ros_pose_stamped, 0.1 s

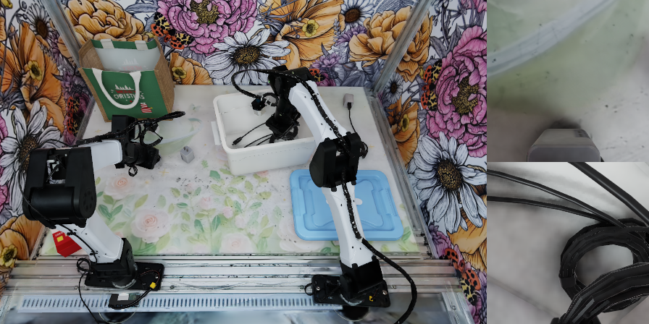R 455 -103 94, 6 6 -100, 81 -59 1, 16. L 372 312 35, 50 -15 -85, -27 -96 2, 34. Camera -162 -7 844, 55 2 -83, 6 -100 2
right_pose: {position: {x: 0.4554, y: -0.1029, z: 0.0937}, orientation: {x: -0.890, y: -0.455, z: -0.039, w: 0.011}}
right_gripper: {position: 0.0162}
left_pose: {position: {x: 0.3718, y: 0.3118, z: 0.0348}, orientation: {x: 0.953, y: -0.128, z: 0.269, w: 0.045}}
left_gripper: {position: 0.0338}

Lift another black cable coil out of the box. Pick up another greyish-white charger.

right_pose: {position: {x: 0.4535, y: -0.1046, z: 0.1369}, orientation: {x: -0.886, y: -0.453, z: -0.101, w: 0.007}}
right_gripper: {position: 0.0000}
left_pose: {position: {x: 0.3673, y: 0.3151, z: 0.0649}, orientation: {x: 0.953, y: -0.113, z: 0.277, w: 0.052}}
left_gripper: {position: 0.0000}
